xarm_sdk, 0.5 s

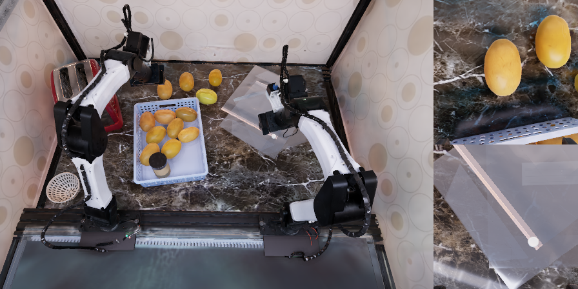R 309 -242 177, 39 14 -91, 32 -95 -1, 82. L 487 191 179, 49 -11 -87, 0 -99 13, 79. Camera -180 -44 940, 46 -1 -89, 1 -100 2
right.set_servo_cartesian([308.7, -242.0, 176.8, -179.2, -24.6, 18.4])
right.set_gripper_position(727)
left.set_servo_cartesian([486.7, 191.1, 178.8, 171.6, -28.8, 4.0])
left.set_gripper_position(703)

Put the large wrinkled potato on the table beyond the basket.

right.set_gripper_position(738)
left.set_servo_cartesian([486.9, 191.1, 176.1, 171.6, -28.5, 4.0])
left.set_gripper_position(711)
